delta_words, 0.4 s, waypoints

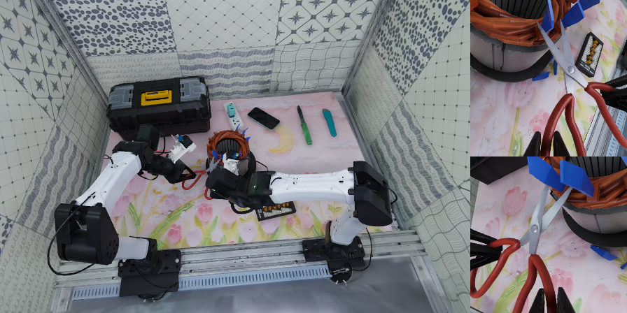R -71 758 386, -45 69 56, 87 47 12, 9. L -161 761 422, 68 72 11, 57 -43 -70, 10. Camera 930, -2 84 54, 100 2 0

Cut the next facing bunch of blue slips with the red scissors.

R left 23 up 17 away 12 cw 10 tipleft 7 close 9 L right 22 up 2 near 13 tipnear 4 ccw 9 tipright 3 close 10
